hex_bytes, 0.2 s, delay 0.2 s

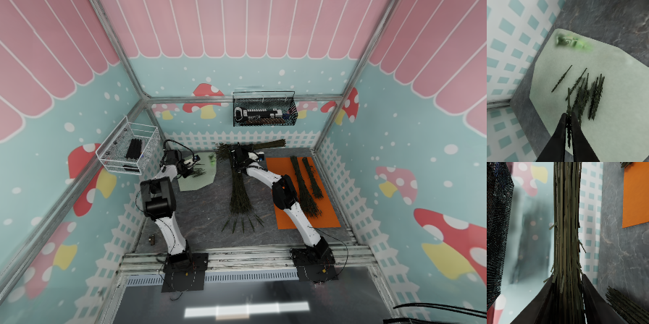R 64 699 710, 48 17 86, 9 96 -25, 37. L -325 799 621, 18 76 62, 61 41 -68, 6. Camera 884, 1 76 65, 100 -2 0

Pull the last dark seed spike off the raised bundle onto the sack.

7FA8007F5800800800FFF8008008007F57FF804FFF
